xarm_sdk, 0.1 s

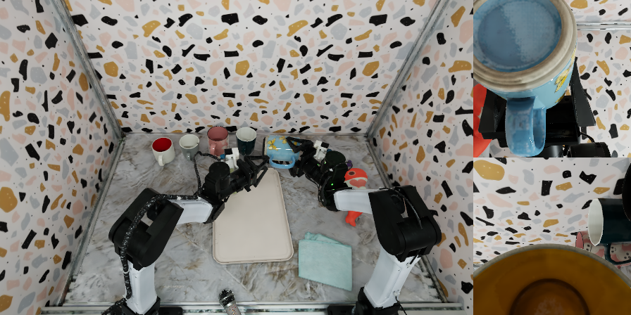R 486 -130 201, 81 59 -6, -4 -4 -100, 87. L 405 -38 219, 58 -82 0, -1 -1 100, 52. Camera -120 64 882, 64 -2 -77, -1 -100 1
right.set_servo_cartesian([486.0, -129.7, 201.0, -93.3, -0.5, -53.8])
right.set_gripper_position(781)
left.set_servo_cartesian([405.4, -37.9, 219.5, 89.9, -0.6, 35.3])
left.set_gripper_position(467)

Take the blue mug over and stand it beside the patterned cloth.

right.set_servo_cartesian([501.9, -155.1, 207.3, -97.4, -7.5, -53.9])
right.set_gripper_position(413)
left.set_servo_cartesian([394.8, -9.7, 206.5, 92.4, -5.6, 31.7])
left.set_gripper_position(466)
